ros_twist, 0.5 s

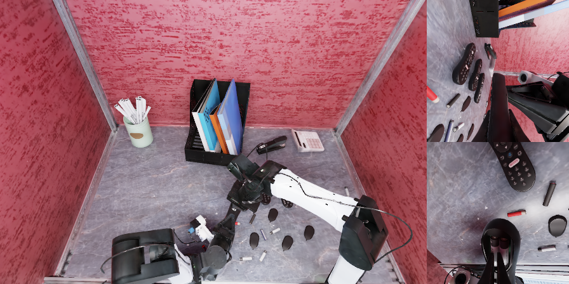R 253 -11 136, 5 28 -96, -48 -83 -27, 3. L 210 8 124, 90 -43 -11, 10 -3 99, 20. Camera -111 81 910, 65 -1 -76, -1 -100 1

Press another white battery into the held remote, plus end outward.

right_twist: {linear: {x: 0.000, y: 0.000, z: 0.000}, angular: {x: 0.00, y: 0.00, z: -0.01}}
right_gripper: {position: 0.003}
left_twist: {linear: {x: 0.001, y: 0.001, z: 0.000}, angular: {x: 0.00, y: 0.00, z: 0.01}}
left_gripper: {position: 0.000}
